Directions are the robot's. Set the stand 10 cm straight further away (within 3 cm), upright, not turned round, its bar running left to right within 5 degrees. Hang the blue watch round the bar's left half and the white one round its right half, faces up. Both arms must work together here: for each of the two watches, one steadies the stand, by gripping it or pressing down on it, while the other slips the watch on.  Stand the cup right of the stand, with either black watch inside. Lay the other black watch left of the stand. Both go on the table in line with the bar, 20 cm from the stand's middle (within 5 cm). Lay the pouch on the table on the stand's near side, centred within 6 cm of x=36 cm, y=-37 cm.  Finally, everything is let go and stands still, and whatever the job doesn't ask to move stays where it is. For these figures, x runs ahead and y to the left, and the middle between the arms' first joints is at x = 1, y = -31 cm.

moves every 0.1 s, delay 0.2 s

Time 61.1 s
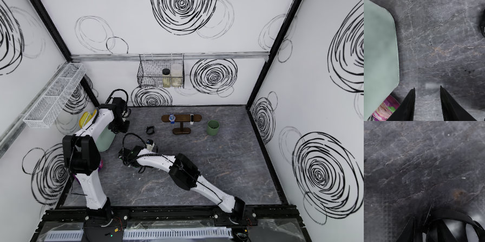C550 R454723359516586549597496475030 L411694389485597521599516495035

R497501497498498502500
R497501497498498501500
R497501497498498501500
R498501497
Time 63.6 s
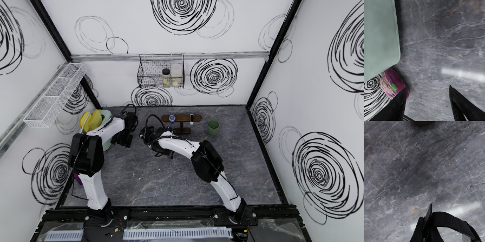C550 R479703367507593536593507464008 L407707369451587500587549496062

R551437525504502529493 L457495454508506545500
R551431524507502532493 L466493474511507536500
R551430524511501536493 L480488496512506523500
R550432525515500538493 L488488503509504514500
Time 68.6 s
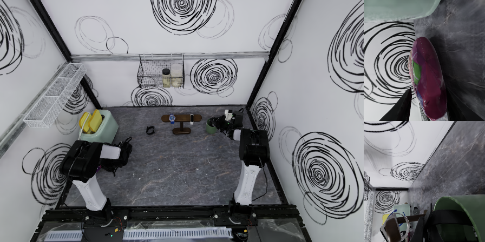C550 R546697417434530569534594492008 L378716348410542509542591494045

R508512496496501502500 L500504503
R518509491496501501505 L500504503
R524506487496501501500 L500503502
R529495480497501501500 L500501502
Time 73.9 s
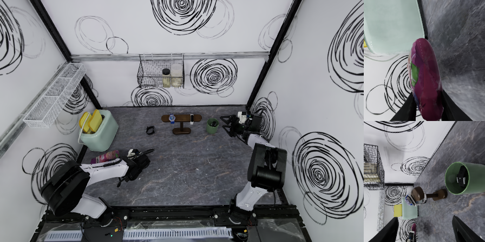C550 R557680397434531568532594489074 L411702344429544555534590473029

L584490518502530501490
L586492521503529501490
L590492523503527501490
L593493523503524500490
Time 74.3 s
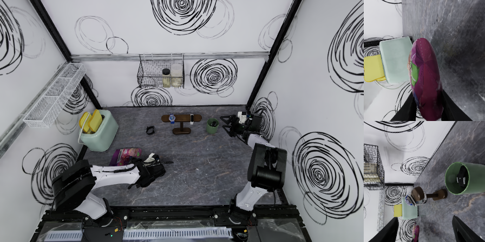C550 R557679397434531568532594489074 L438701348451544575522590462029

L596493522503522499490
L596494521504518498490
L595495519504514497490
L594497518504510497490
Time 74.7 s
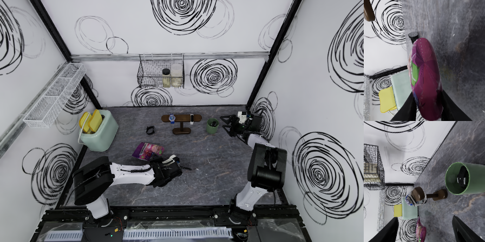C550 R557679397434531568532594489074 L470702354474544586508590456029

L592498516503507497490
L576506513503505498490
L558514510502504499490
L529521506
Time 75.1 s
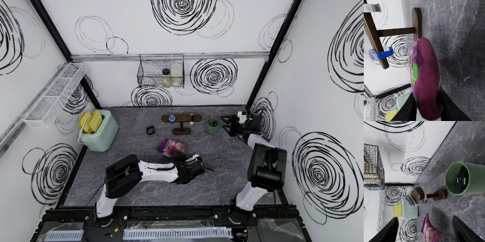C550 R557679397434531568532594489074 L502705360484543589506590457029

L512522505
L504514504
L504506505504499497490
L504500505504499496490
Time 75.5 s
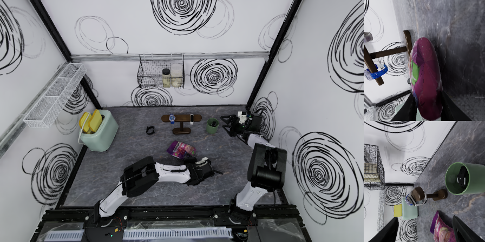C550 R557679397434531568532594489074 L508714360484544588501590456029

L503499505503499496490
L503498504502499497490
L502498504502500497490
L502498504502500497490
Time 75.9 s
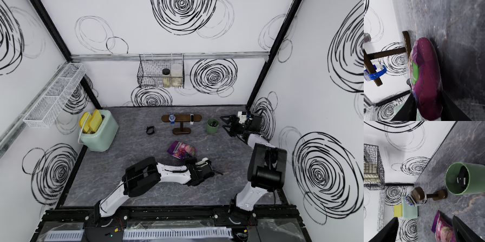C550 R557679397434531568532594489074 L508715360484543589502590457028

L502498503502500497490
L501499503
L500499502
L499499502
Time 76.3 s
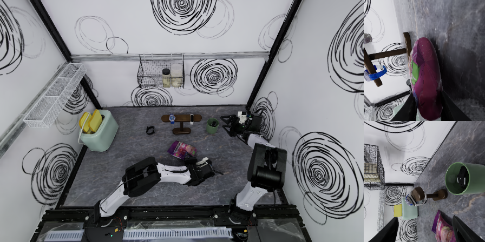C550 R557679397434531568532594489074 L509715361485542589504591458028

hold
hold
hold
hold
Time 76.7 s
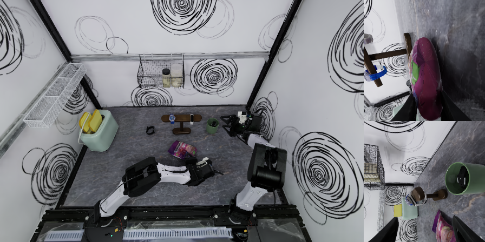C550 R557679397434531568532594489074 L509715361486542590504591458028

L500499500500499500526
L500499500500499500526
L500499500500499500522
hold
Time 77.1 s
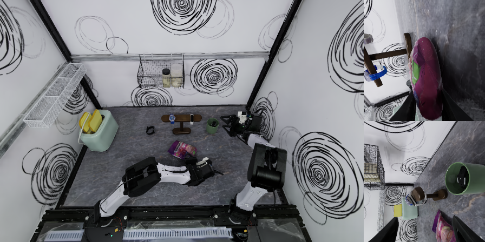C550 R557679397434531568532594489074 L509715361486542590504591458052

hold
hold
L502497491
L504495481
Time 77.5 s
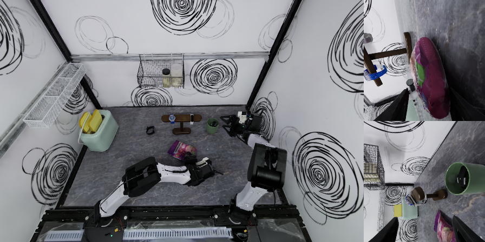C550 R557679397434531568532594489074 L509715361485542590504591458053

L504489469
L506483459
L503472466500500501508
L497462477500499501508
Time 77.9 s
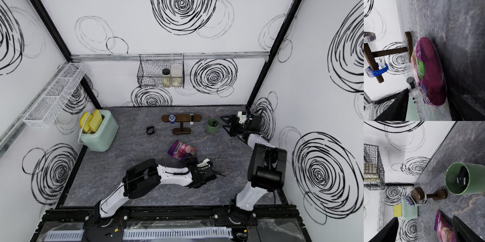C550 R557679397434531568532594489074 L512712354486541590505591459053

L493462487499499501520
L492462490500498500516
L494461489500499500523
L496463488500499500515
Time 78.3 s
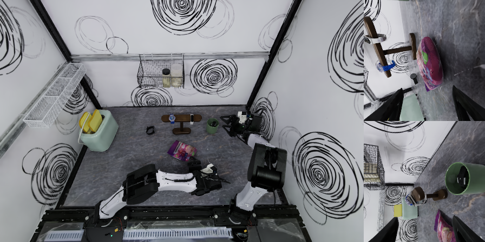C550 R557679397434531568532594489074 L513706347486541590504591459071

L497464484500500500510
L497463482
L496470487
L494477492
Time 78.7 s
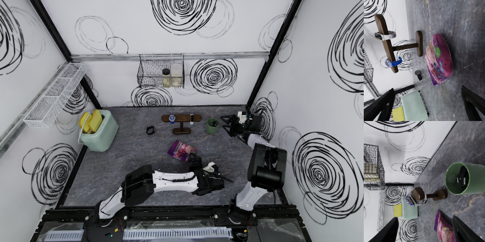C550 R557679397434531568532594489074 L514697344485541590505591459091

L493484496
L494487498
L496487498
L497487498
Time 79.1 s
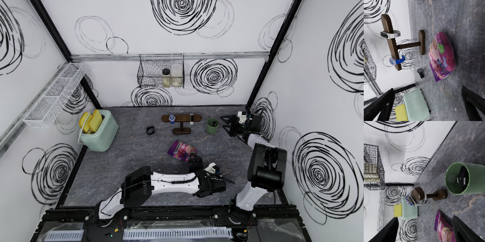C550 R557679397434531568532594489074 L513695343484541590504591459091

L497488498
L498492498
L499498499
L500503499
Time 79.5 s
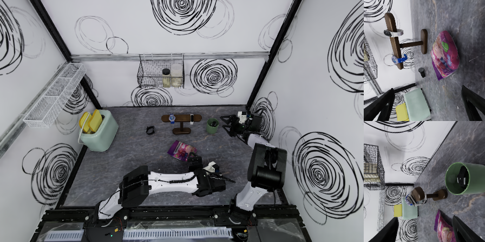C550 R557679397434531568532594489074 L513691343485541590506591460091

L500505499
L500505499
L500504499
L500504500
L499504500
L499504500
L500504500
L501502500
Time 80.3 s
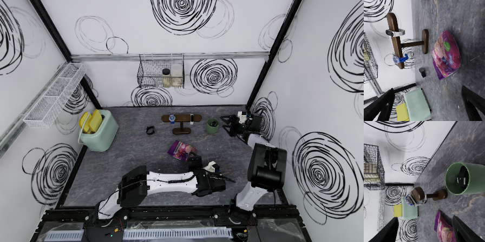C550 R557679397434531568532594489074 L512691342485541590506591460091

hold
hold
hold
hold
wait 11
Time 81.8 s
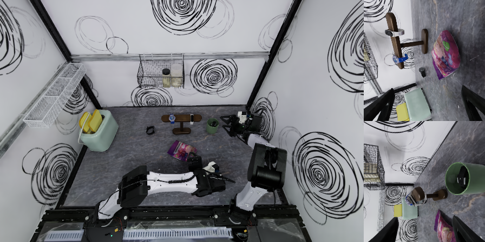C550 R557679397434531568532594489074 L512691342485541590505591460091

hold
hold
